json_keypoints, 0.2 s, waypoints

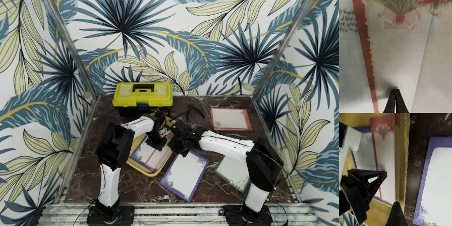R 278 29 97, 22 38 -90, -46 -77 -44, 0. L 316 96 20, -13 -23 -97, -48 -84 26, 0. Camera -112 55 883, 62 -1 -78, -1 -100 1
{"right": {"points": [251.1, -17.1, 204.4, 282.7, 36.4, 101.2, 273.2, 20.7, 92.2]}, "left": {"points": [331.5, 123.3, 135.4, 310.8, 87.8, 22.2, 320.4, 104.6, 17.0]}}

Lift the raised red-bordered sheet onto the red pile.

{"right": {"points": [250.9, -17.8, 209.1, 282.4, 36.5, 106.4, 273.1, 21.2, 97.4]}, "left": {"points": [331.4, 125.2, 155.3, 310.0, 92.9, 41.3, 319.7, 109.7, 36.5]}}
